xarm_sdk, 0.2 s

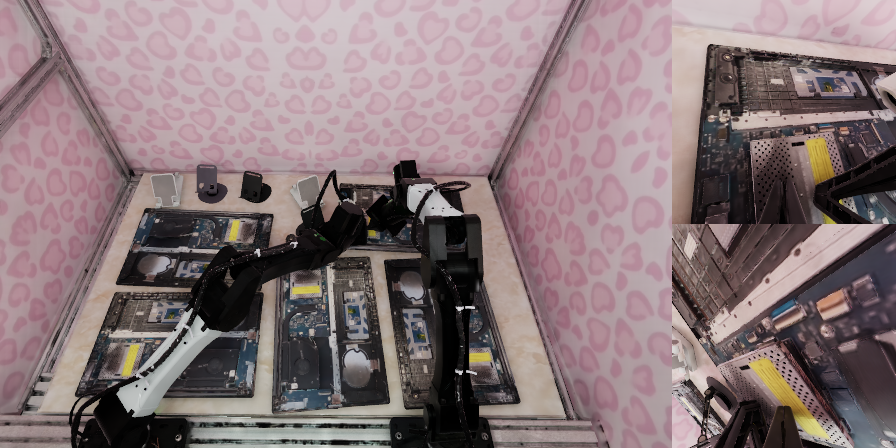R 521 -194 30, 24 47 -85, -55 -65 -52, 0. L 526 -157 30, 76 -36 -54, -25 -93 28, 0. Camera -139 -80 882, 62 -2 -79, -1 -100 2
right.set_servo_cartesian([520.6, -194.1, 29.7, -148.4, 5.9, -36.3])
right.set_gripper_position(0)
left.set_servo_cartesian([526.1, -157.3, 30.4, 152.8, -52.5, 7.2])
left.set_gripper_position(0)

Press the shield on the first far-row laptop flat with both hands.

right.set_servo_cartesian([514.8, -201.4, -1.4, -151.9, 7.2, -37.2])
left.set_servo_cartesian([519.7, -153.3, -2.8, 156.3, -50.4, 3.9])
